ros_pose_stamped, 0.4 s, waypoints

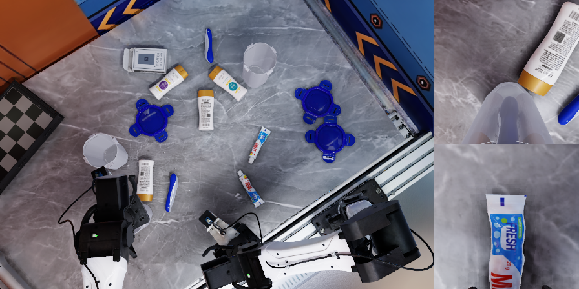R 120 -8 26, 30 6 -95, 21 -98 1, 41. L 310 154 123, 20 0 -98, -13 -99 -3, 15. Camera 216 -34 1023, 12 -8 -99, -56 -83 0
right_pose: {position: {x: 0.1203, y: -0.0080, z: 0.0255}, orientation: {x: -0.983, y: -0.105, z: -0.152, w: 0.014}}
right_gripper: {position: 0.0411}
left_pose: {position: {x: 0.3102, y: 0.1540, z: 0.1229}, orientation: {x: -0.993, y: 0.064, z: -0.101, w: 0.009}}
left_gripper: {position: 0.0152}

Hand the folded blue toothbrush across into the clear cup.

right_pose: {position: {x: 0.1204, y: -0.0079, z: 0.0226}, orientation: {x: -0.982, y: -0.108, z: -0.153, w: 0.015}}
right_gripper: {position: 0.0418}
left_pose: {position: {x: 0.3087, y: 0.1543, z: 0.1255}, orientation: {x: -0.991, y: 0.063, z: -0.114, w: 0.005}}
left_gripper: {position: 0.0000}
